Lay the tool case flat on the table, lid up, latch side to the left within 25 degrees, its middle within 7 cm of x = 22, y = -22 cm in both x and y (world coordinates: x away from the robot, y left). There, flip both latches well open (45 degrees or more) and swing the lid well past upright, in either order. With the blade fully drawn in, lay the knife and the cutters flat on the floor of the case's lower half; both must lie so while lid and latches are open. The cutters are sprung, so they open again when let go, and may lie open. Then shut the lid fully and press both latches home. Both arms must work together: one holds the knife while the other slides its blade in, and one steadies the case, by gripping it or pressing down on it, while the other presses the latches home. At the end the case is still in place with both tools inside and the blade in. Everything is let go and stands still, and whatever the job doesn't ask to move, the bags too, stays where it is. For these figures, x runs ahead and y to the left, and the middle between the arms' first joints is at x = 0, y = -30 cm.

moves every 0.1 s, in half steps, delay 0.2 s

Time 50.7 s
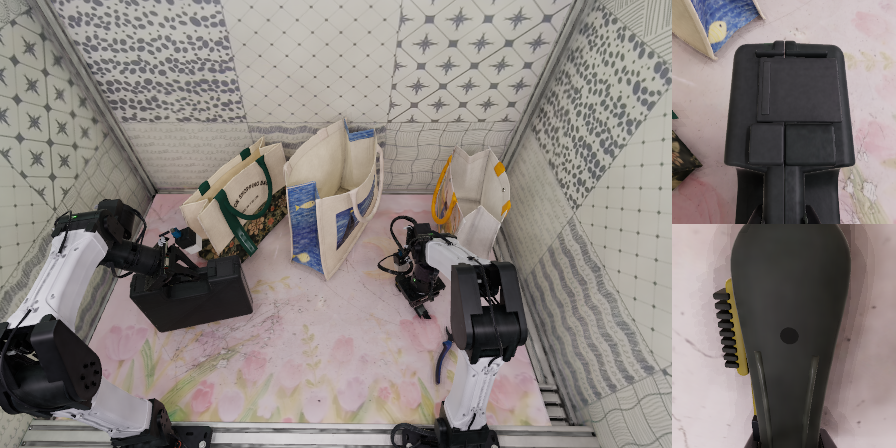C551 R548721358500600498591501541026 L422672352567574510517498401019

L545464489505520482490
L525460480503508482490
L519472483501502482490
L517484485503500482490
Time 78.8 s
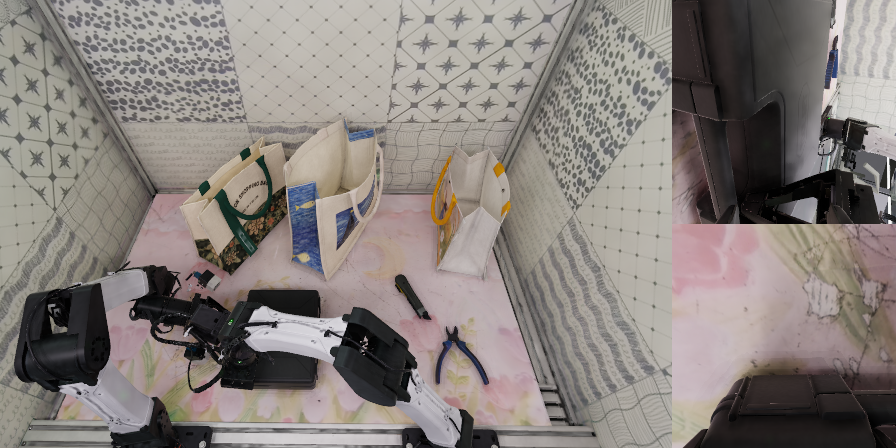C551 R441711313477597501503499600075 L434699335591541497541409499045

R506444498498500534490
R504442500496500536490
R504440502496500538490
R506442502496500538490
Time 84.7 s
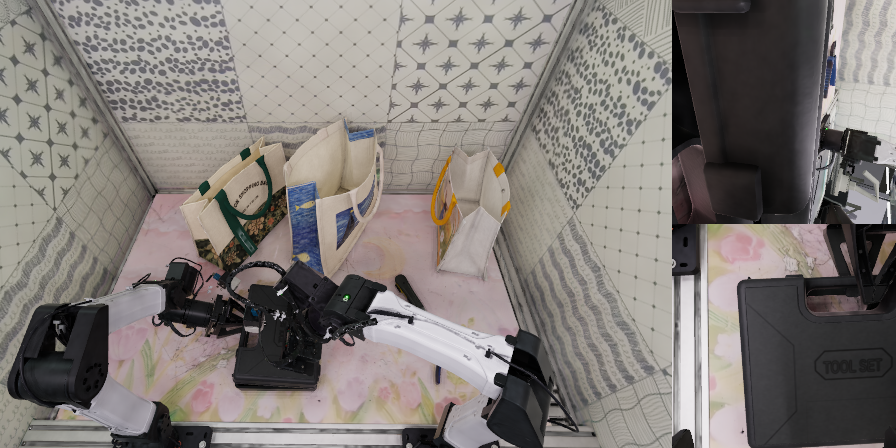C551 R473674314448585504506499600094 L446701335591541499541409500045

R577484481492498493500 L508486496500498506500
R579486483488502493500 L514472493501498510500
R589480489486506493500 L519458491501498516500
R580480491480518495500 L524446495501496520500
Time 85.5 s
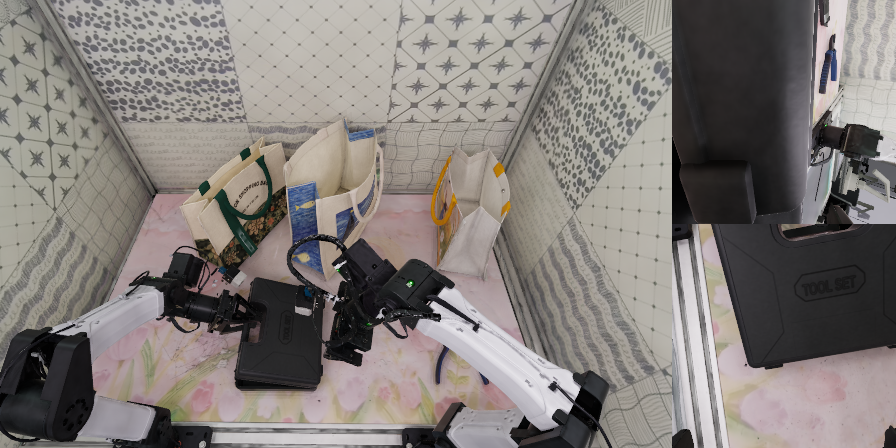C551 R495666316451587505522507597094 L453690333587550497549413496045

R522492505468550498500 L538454504498488534500
R520494505468550498500 L540458506498486534500
R518498507466552498500 L543460507500486534500
R519502511466552498500 L545464509502484534500
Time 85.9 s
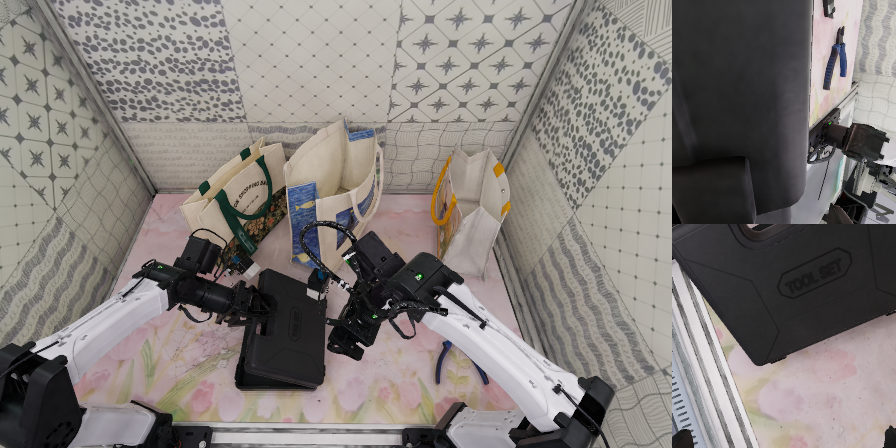C551 R498664318452588506544518588094 L461681331579561494561421496045

R519502511466552498500 L547470513502484534500
R519500509466552498500 L549480517502482536500
R519498509466552498500 L551484519502482536500
R519498509466552498500 L553490519504482534500
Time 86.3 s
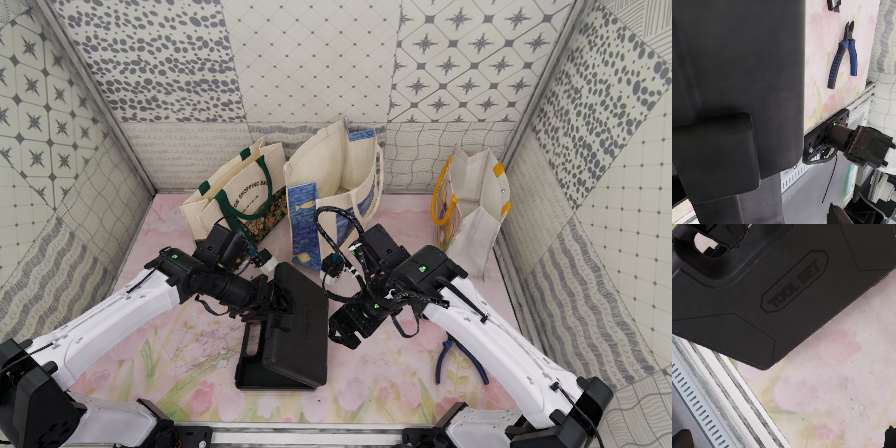C551 R501664321455589507566528570094 L471674330569572493572430496045

R519498509466550498500 L549494519504484534500
R514500503474538498500 L529500520506484526500
R512502499476532497500 L523502521505484524500
R512502499478528497500 L519504521507484522500
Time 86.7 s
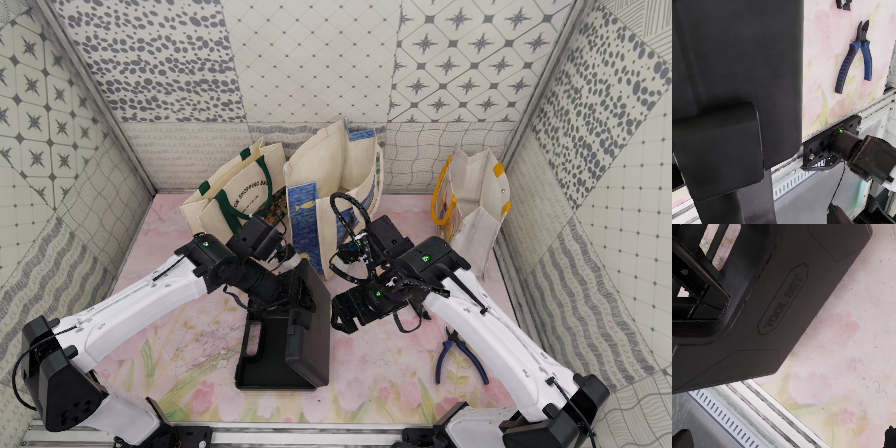C551 R504663323457590506581536546094 L482671329558581493581441496045

R512500501480528497500 L525502521507486520500
R510500501482524497500 L523502521509486517500
R506502498484516499500 L511502521509486513500
R508502502482522499500 L501502522509486509500
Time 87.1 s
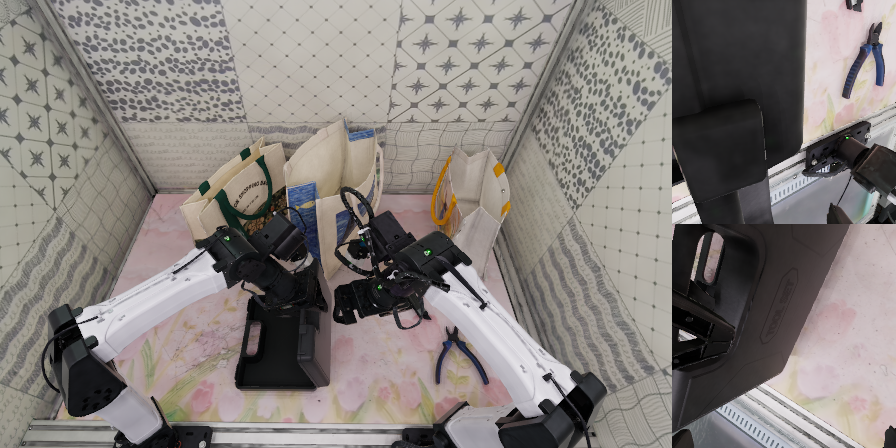C551 R505663324458590506586538534094 L487671329552585493585447497045

R512502505480528497500 L495502522508488507500
R512500505480530497500 L495502522508488506500
R512500505478532497500 L497502522508490504500
R514500505476534497500 L497502522508490504500
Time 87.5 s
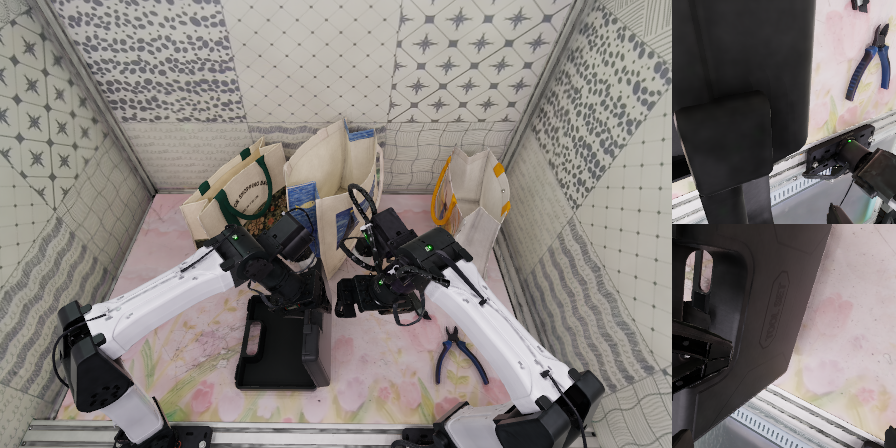C551 R506663326458591506589540521094 L487671329550586493586449498045

R514500505476534497500 L499502520508492504500
R510502499480524497500 L501500518508494502500
R506504494486514499500 L503498514506496500500
R504504492490506499500 L502498508
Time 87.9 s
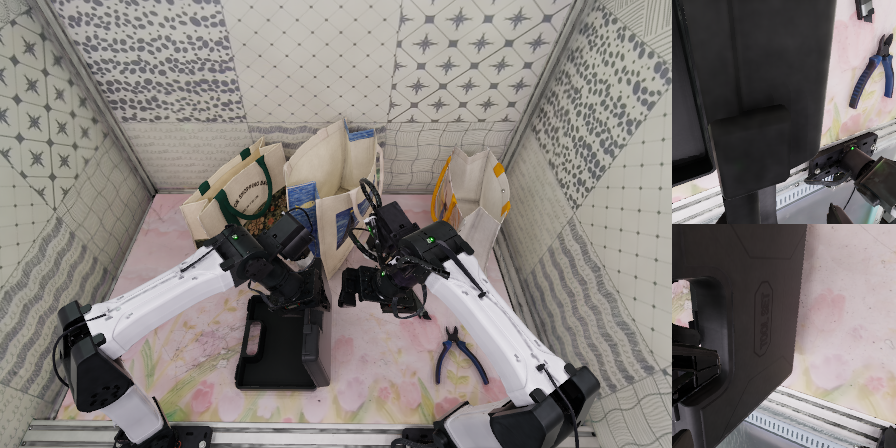C551 R508662327460591505592540502094 L486672331549587498587451500045

R504502494492504498500 L502498504
R504504494492502498500
R504504494494502498500
R502502496
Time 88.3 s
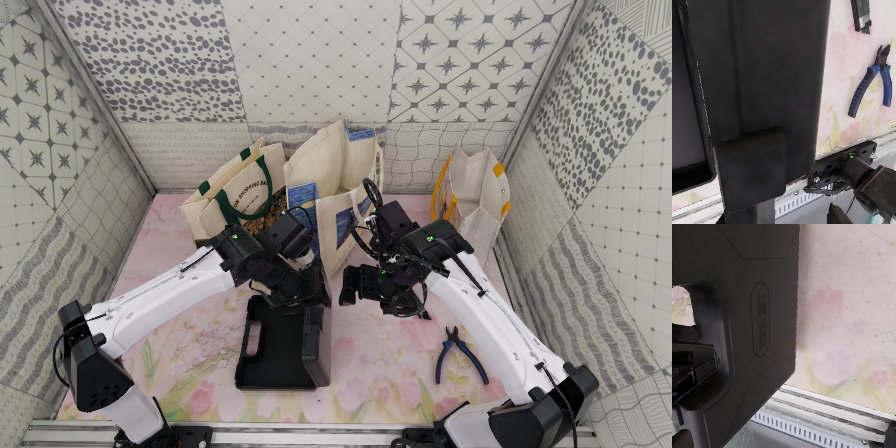C551 R508662327460591504592540500094 L487672332549587500587451500045

hold
hold
hold
hold
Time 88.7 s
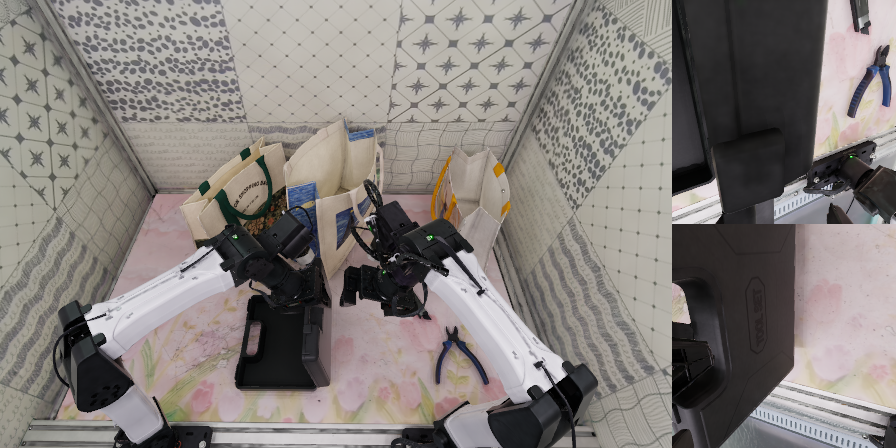C551 R509663327460592502592540498094 L487672332549587500587451500045

hold
R500500500500498500460 L484474499
R500500500500498500460 L470450500
R500500500500500500466 L448436499
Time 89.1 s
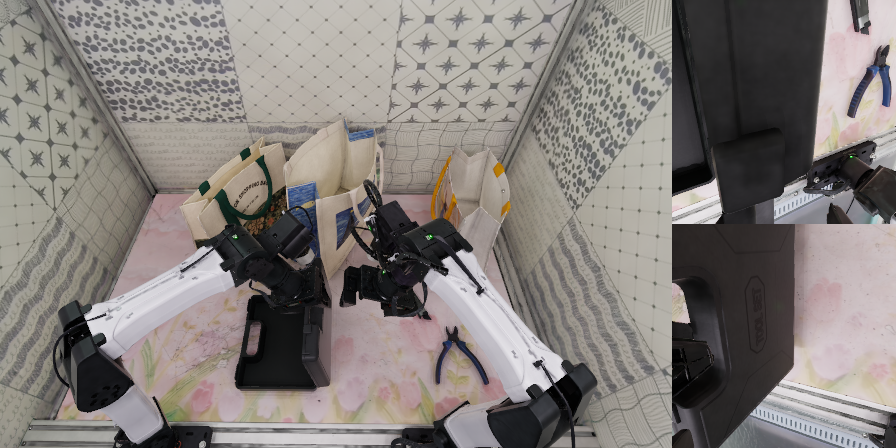C551 R509663326460592502592540498077 L487671332549587500587451500045

R500500500500500500487 L428436496
R500500500500500500493 L433458488
R476500501 L425470481
R452500501 L418480477498508500500
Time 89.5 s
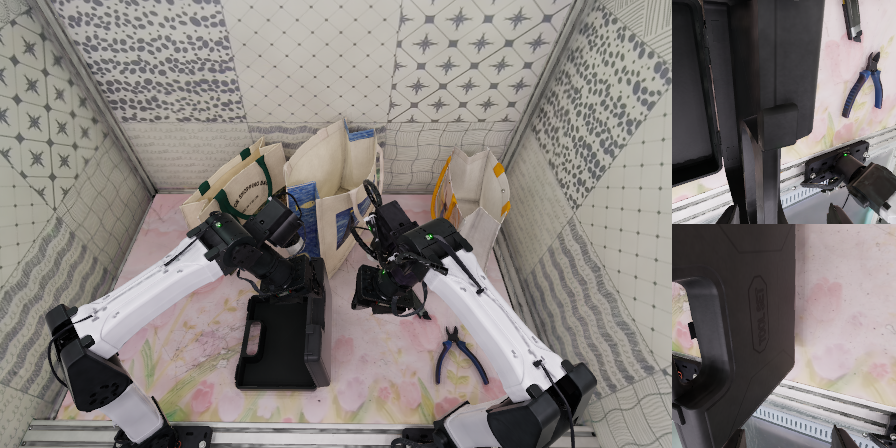C551 R509663326460592502592540498043 L480663334549587502587451502045

R442500502 L415490481498506500500
R434500504 L409500480498508502500
R432500510 L408508476496510502500
R439498512504504500500 L418510475496510502500
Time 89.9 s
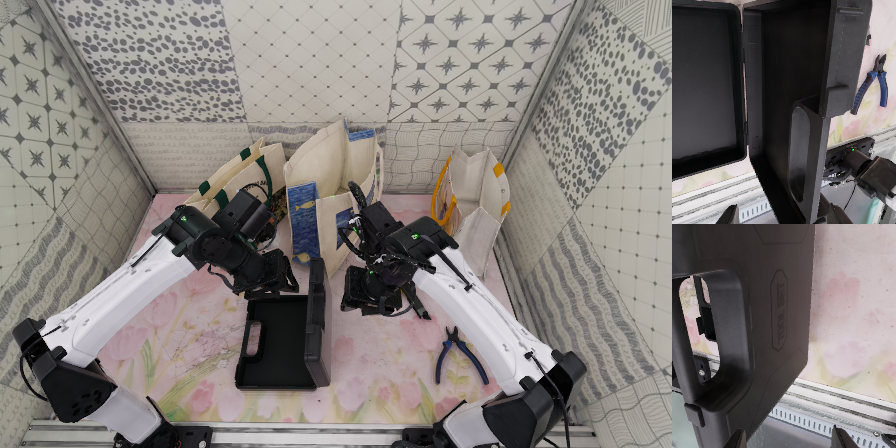C551 R501663325460592499592540499043 L468661334549587503587451503045

R435500512504504498500 L424524467496510508500
R431500512504506498500 L429538456497512516500
R438500510506506498500 L441540457497510516500
R463502510506506500500 L447552459497508522500
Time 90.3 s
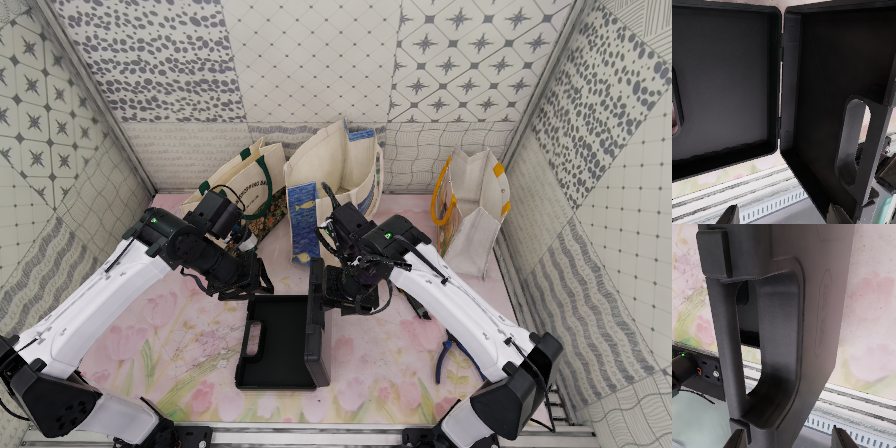C551 R488662325460592498592540500043 L455665332545589501589455502045

R487500511506506498500 L451562459500506528500
R497500510506506498500 L460556464502504526500
R491518511506504498500 L460560466504504528500
R485538509 L460564466504502530500
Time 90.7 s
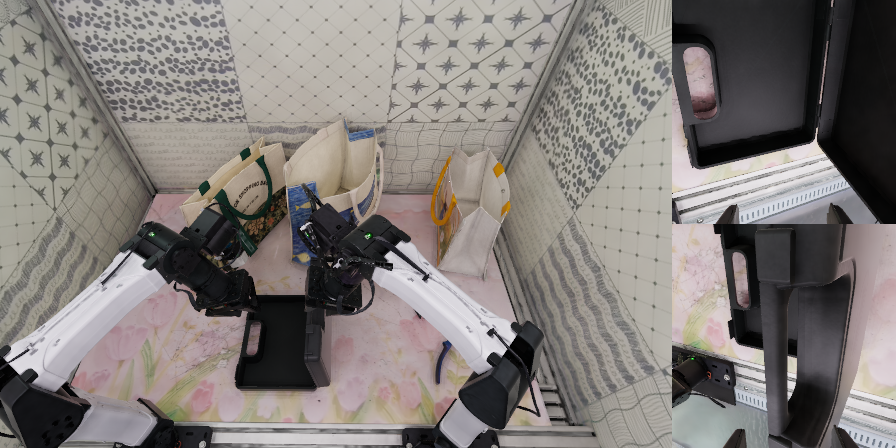C551 R485662326459591499591541498043 L449673327535594498594465501045

R482542507 L464556470504502528500
R480552505 L462560468502500530500
R477552509 L460564470504498532500
R479548509 L462556470504498528500
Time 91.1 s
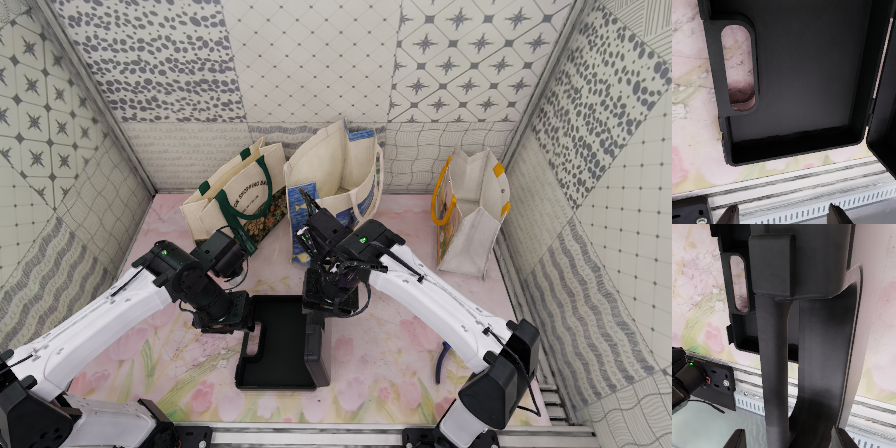C551 R484667326460591499591540498043 L446681323523597498597477498045

R507536510506502502500 L460560470504496530500
R533524508506502504500 L458562472506496532500
R540516506506502504500 L462556472504496528500
R500500500500500500500 L500500500500500500500
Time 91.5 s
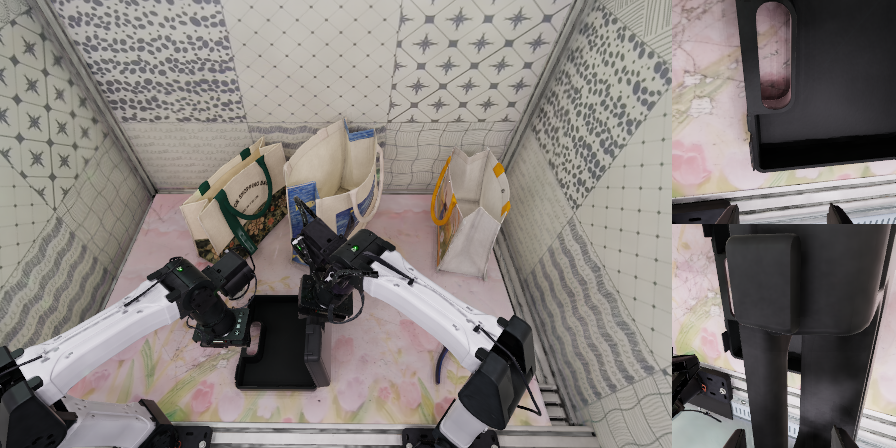C551 R483673326460591498591540497043 L442692317508600498600491497045

R500500500 L500500500500500500500
R490500503
R496504500 L491510489496502504500
R500504498 L487510487494500506500
